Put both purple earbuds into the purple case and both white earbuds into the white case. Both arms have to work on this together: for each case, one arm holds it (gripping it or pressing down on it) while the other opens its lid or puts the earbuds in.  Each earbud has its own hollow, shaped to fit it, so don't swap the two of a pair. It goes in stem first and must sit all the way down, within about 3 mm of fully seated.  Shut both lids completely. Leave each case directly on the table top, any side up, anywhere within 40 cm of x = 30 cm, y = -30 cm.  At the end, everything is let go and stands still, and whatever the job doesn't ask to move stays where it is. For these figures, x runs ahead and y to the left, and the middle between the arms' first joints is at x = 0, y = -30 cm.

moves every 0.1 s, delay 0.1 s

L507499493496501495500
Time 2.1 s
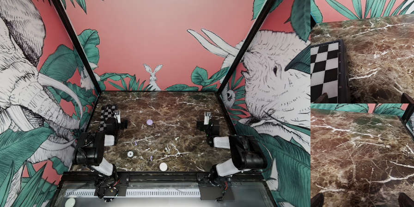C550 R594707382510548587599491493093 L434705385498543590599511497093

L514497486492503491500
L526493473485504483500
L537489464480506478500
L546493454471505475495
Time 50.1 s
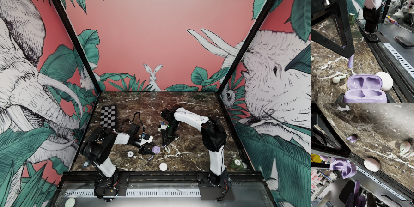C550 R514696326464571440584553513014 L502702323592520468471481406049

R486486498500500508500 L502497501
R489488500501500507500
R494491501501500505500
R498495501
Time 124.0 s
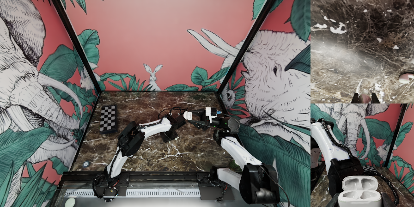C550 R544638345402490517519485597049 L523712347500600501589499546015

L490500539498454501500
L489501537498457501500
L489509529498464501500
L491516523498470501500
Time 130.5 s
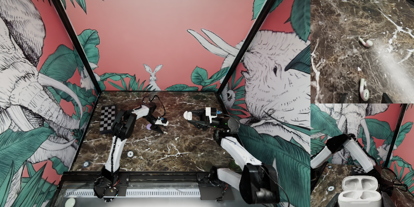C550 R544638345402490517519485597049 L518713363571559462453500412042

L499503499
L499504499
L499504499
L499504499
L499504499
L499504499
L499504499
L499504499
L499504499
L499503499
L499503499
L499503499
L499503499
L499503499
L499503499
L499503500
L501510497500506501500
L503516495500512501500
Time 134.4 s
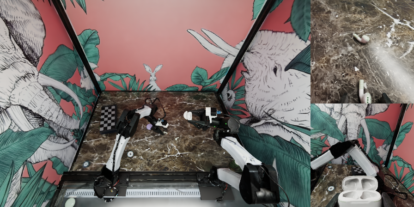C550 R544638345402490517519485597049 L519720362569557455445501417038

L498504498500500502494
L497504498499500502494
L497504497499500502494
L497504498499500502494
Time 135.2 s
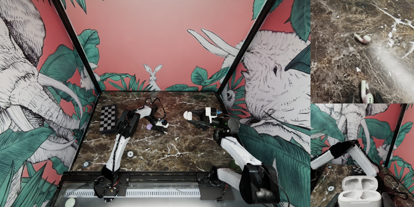C550 R544638345402490517519485597049 L520720363569557456445502417024

L497503497499500502494
L497503497499500502494
L497503497499500502494
L497503497498500502494
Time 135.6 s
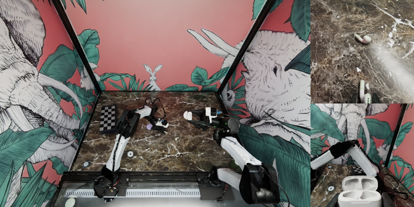C550 R544638345402490517519485597049 L520720363569557456445502417015

L496503497498500502495
L496503497498500502495
L497503497498500502495
L497503497
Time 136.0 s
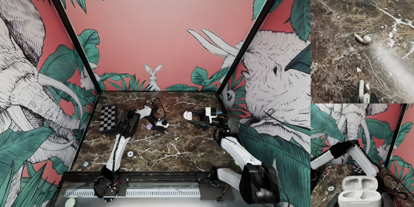C550 R544638345402490517519485597049 L520720363569557456445502417014

L496503497498500502507
L496503497
L496503497
L497503497
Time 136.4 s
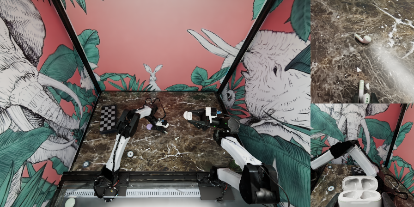C550 R544638345402490517519485597049 L520720363569557456445502417014

L497503497
L496503497
L496503497
L497503497
L497503497
L496503497
L496503497
L496503497
L497503497
L496491497499500503500
R499501500 L495479496500501504500
R494504500500499501490 L489458493508506510500
R489506500500499502490 L483437491517511515500
R484509501500500503490 L479416490527515518500
R481511503500500504490 L479397491533517516500
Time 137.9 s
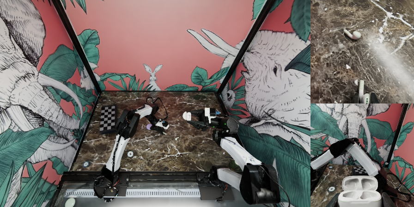C550 R541639344402489515517485597049 L515715359553572455437498422014

R480513505500502504490 L478390491537518514500
R480513507500502504490 L475393489538517514500
R480512506501503503490 L471401486538515514500
R479512506501503503490 L470406484538514514500
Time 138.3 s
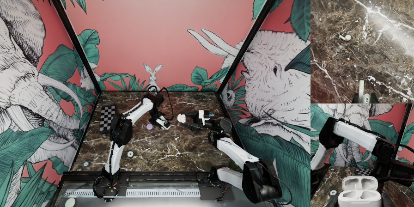C550 R535643344402487514516487598049 L511691358534591476424511436014

R477514506501503503490 L471407483540512512500
R474516506500503502490 L473406483542511510500
R470518506501504501490 L476409480543509507500
R466518505502505501490 L479411479544507504500
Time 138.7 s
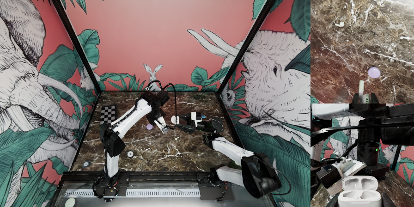C550 R525648344402485513515488598049 L504666351514598513412518457014

R462521506502505499490 L486424477541505501500
R459525507501506497490 L492437476538503499500
R462523508503506495490 L496457478532499497500
R465517509504506495490 L503468484528497493500
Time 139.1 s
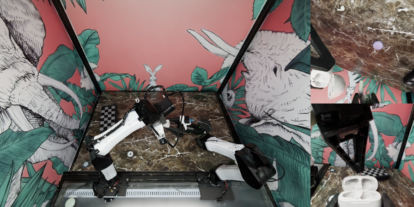C550 R512657343402489514515490598049 L502651341509588546405522477014

R478506510506505497490 L504479495520495490500
R488497509506504500490 L507484503514495486500
R495492506506503501490 L505483506508496485500
R497491504505501502490 L503478504506497485500
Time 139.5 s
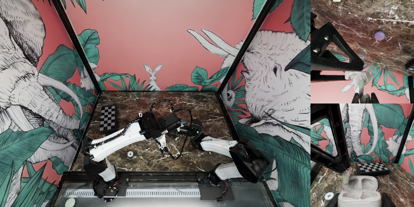C550 R507661344402494518518488598049 L504653338505581558404520480013

R496491503504500502490 L502473501504498484500
R496490502504499502490 L500474500503498485500
R497491501503499502490 L500475499502499485500
R498494499503499502490 L499475498502499486500
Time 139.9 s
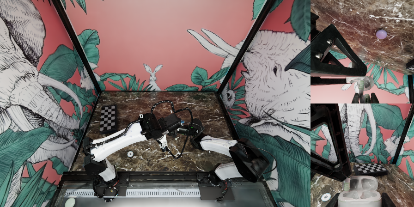C550 R507660346402493519519487597049 L504653340506580560405523479013

R499497499 L499478498502499487500
R500498499 L499484498501499491500
L502492499499500494500
L503498500
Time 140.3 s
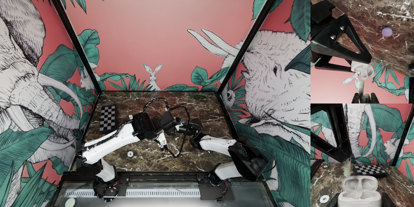C550 R506659346402491518519485597049 L503648339513577563408533479013

L503501500
L502501500
hold
hold
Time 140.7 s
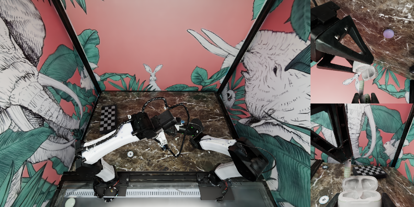C550 R506659346402491518519484597049 L504647339515578561409535478013

hold
L498505505500500498500
L495510509499500494500
L496514508499500495500
L500513504500502497500
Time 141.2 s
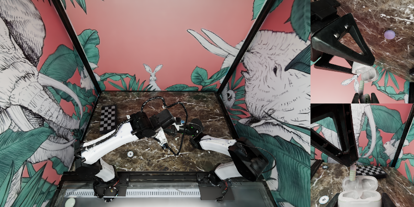C550 R506659346402491518519484597049 L502650342516578561411537475013

L506509500501503498500
L507511499
L504510499
L503509498
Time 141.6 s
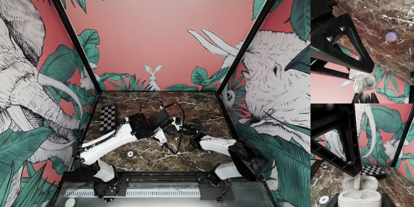C550 R506659346402491518519484597049 L504652342518577561411540476013

L503507497
L503506496
L502504496
L500505497
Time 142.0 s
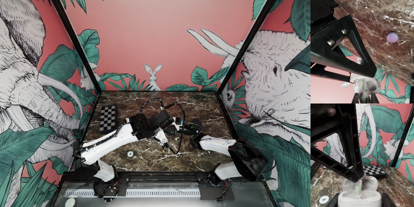C550 R506659346402491518519484597049 L505653343519577562412540476013

L500505497
L500505496
L500505496
L499505497
L499504497
L499503498
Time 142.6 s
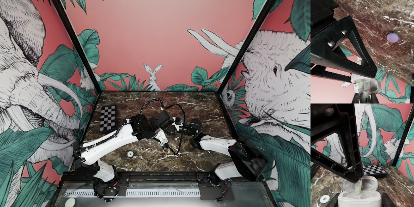C550 R506659345402492518519485597049 L505653342519576562412541477013

L499502498
L499502499
L499502499
L499502499
L499502499
L499502499
L499502499
hold
R500498500
R500498500
R500498500
R500498500
R500498500
R500498500
R500498500
R500498500
R500498501
R500498501 L499499499501498501500
R500498501 L499496499502496500500
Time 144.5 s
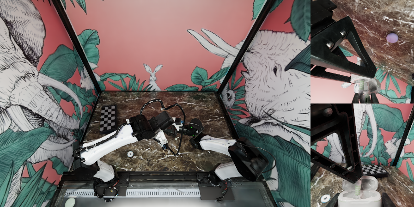C550 R506660345402492517518485597049 L505654342519576562411540478013

L499497497502496500500
L499498496502496499500
R500502501 L499498500502496499500
R500503501 L498499502502496499500
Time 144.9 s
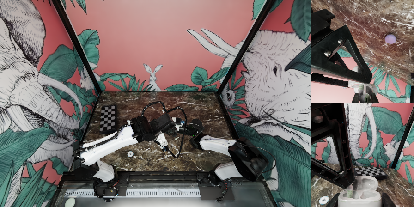C550 R507658345402490517519483597049 L505654340518577562411539478013

R500503501 L499501503502497499500
R499503501 L499503503502497499500
R499502501 L500502503501497499500
R500500500 L501500503501497498500
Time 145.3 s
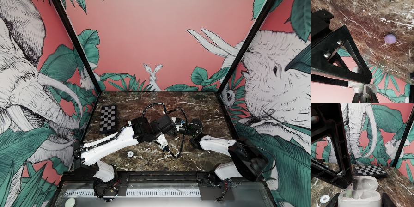C550 R506659345402491517518485597049 L505655340517576562411538477013

L501499503501497498500
L501499503501498498500
L501499503
L501498503
L501498503501498499500
L501498503
L501498502
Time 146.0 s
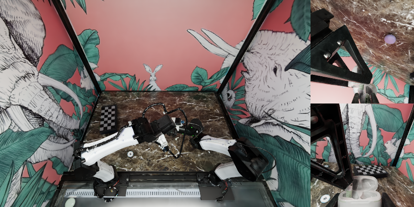C550 R506659345402491517519485597049 L505655340517576562411539477013

L501498502
L501498502
L501498502
L501499502
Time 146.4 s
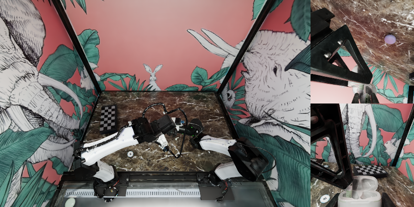C550 R506659345402491518519485597049 L505655340517576563411539476013

L501499502
L501499501
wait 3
L500498500501500501500
L500498499501500502500
hold
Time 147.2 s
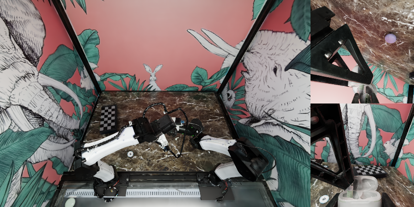C550 R507659346402491518520484597049 L505655340516575564411539476013

hold
L500499501
L502498503
L504498504
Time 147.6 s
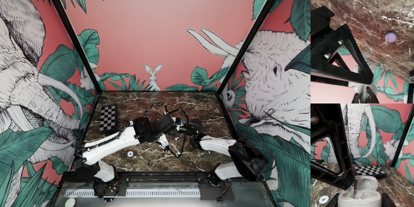C550 R507659346402490518520484597049 L505654340515575564411538476013

L506497505
R499502500 L504498503
R499502501 L503498502
R500502501 L503500501
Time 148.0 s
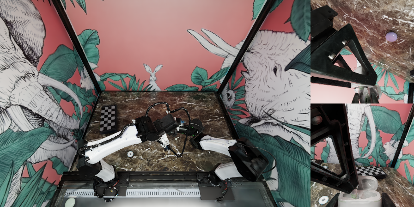C550 R507658346402490518520484597049 L506654341514576564410537476013

R500502501 L503501502
R499502501 L503503502
R499502500 L503504502
R499502501 L503506502
R500502501 L503507503
L503508503
L503508503
L504507502
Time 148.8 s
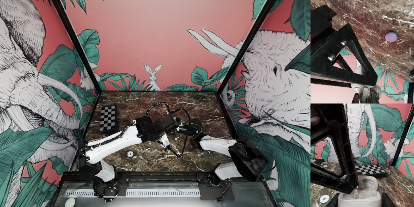C550 R507660346402492518519485597049 L507655341514575564410537476013

R500498500 L503506502
R500497500 L501505501
L500504501
L500503501
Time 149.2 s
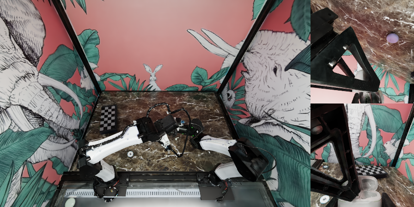C550 R507659345402491518519484597049 L508656342515575564411538476013

L499503501
L499503501
L499502501
hold
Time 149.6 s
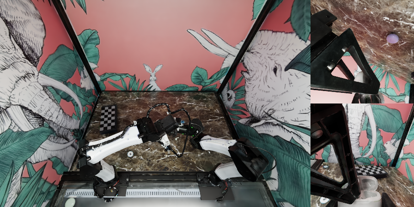C550 R507659345402491518519485597049 L508657342515575564410538477013

hold
hold
hold
hold
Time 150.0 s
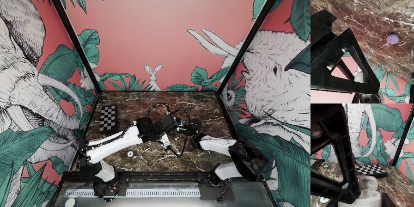C550 R507659346402492518519485597049 L508657342515576564410538477013

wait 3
L499499500500499500514
L499499500500499500505
hold
L498499499
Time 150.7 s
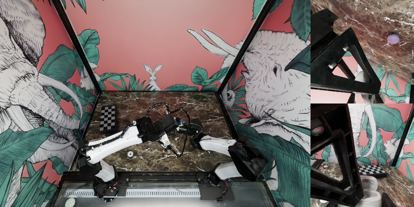C550 R506659346402491518519485597049 L507657342515576564410538476019

R502498499 L496487498500498498500
R505497498500501500490 L493476497499498497500
R522491491501503501490 L494478496494493487500
R538489483500506502490 L496485497490488478500
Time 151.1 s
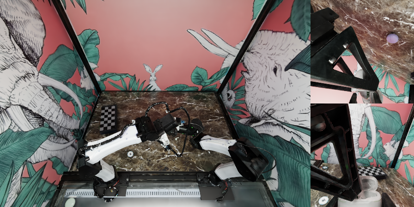C550 R507657345402489518520483597049 L507654341517576563412540475019

R555488477499508502490 L498498498485483471500
R561485473500508503490 L490508501482479471500
R562479472501507504490 L483520503479476473505
R556491472496506502490 L505518497478481466505
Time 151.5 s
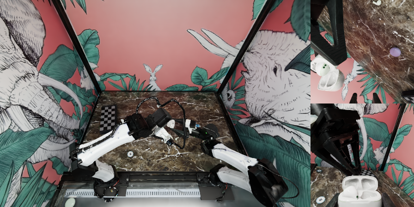C550 R527643337406477527533473591049 L504655342527579555433557452019

R548512479487505499490 L522512496479483459508
R541520485483504499490 L529508499479483456506
R531522489481503500490 L535511501478483455508
R524522493480502502490 L539513503478484454505
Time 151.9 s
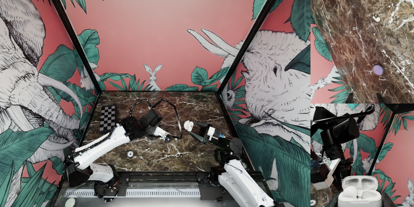C550 R543636329410471533542467584049 L505663341539580545460559430028

R511523497481502503490 L545520506477485454508
R502522502482503504490 L549523508477486453506
R483526511483503505490 L557527511477488454508
R471530522483506505490 L562532514477490455505
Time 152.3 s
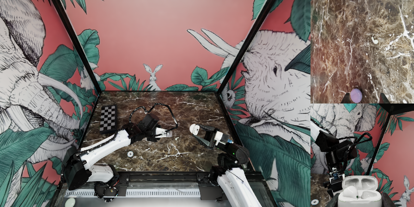C550 R545634323411469534543470585049 L512681341560573533498543410038

R458537534484510504490 L566537518479492458505
R453542545485516501490 L564537518481494461500
R456543548488519498490 L560527518485496464500
R463537543493520498490 L556518518489497466500
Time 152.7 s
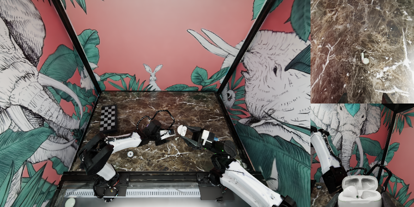C550 R527641327411470534540484590049 L526705344573564522517514402043

R477522531498518500490 L547508516494498470500
R485511522501515502490 L539505513496499474500
R496500513503511503490 L528500508500501480500
R501499510502508501490 L520497506502502485500
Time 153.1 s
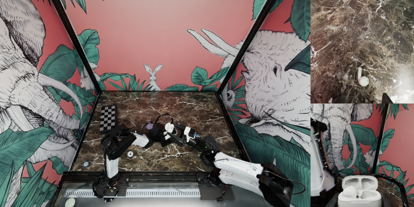C550 R519648334414472544549486586049 L534715347582554520523500403043

R504500507501506500490 L514491504504502488500
R502504505500504498490 L511488503504502491500
R501508505499503497490 L509489501504502493500
R500510504498503497490 L508492501503502494500
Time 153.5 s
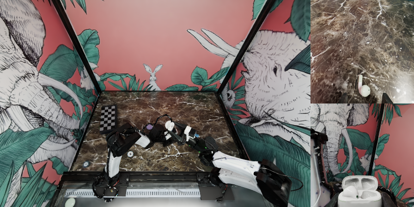C550 R519646335417468546552484584049 L537715348586548520523499403043

R500510504497502497490 L507493500503502495500
R500510503497502497490 L507494500503502495500
R499510502497501497490 L505496499502502496500
R499508501498500497490 L504497499502502498500
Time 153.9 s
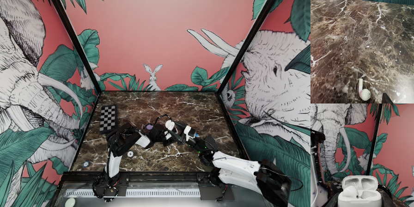C550 R520647337418469548554485582049 L538714348587545520522500403043

R499506499 L503498499
R499504498 L502499499
R500502498
R500502498
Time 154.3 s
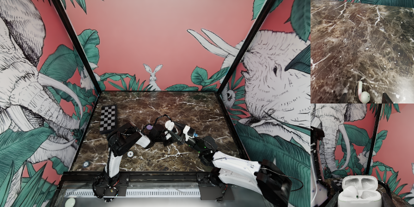C550 R519648337418471549554485582049 L538713348588543520522500402043

R500502498
R500502498
R499502498
R499502499
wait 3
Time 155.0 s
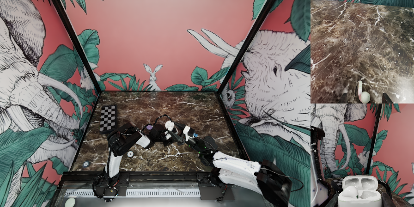C550 R520648337418471549554485583049 L538714348588543520522500402043

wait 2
L502505501499501500500
L504510502499503500500
L504512501
L503510500
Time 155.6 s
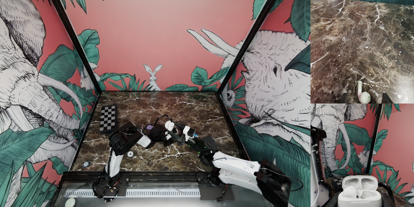C550 R519649337417472549554485583049 L539717348587545517520499402043

L502505501
L502502502502501497500
L502502502502500497500
L501503502
